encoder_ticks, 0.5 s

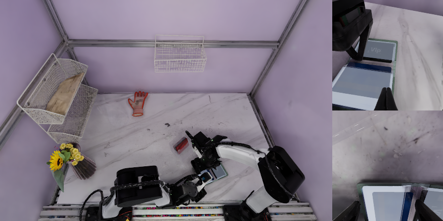R joints 38 93 53 -49 -3 16, 200 -132 26, -3 6 -100, 37 -93 -7, 76. L joints -79 117 38 51 -17 -8, 131 -135 24, 44 -79 -43, -87 -49 0, 0. Camera -114 67 889, 63 -2 -78, -1 -100 1
2476,3101,2652,1490,2012,2231,76,1150,3377,2485,2632,1855,1958,0

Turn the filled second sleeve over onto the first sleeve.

2476,3102,2642,1491,2012,2239,74,1150,3379,2478,2619,1861,1960,0
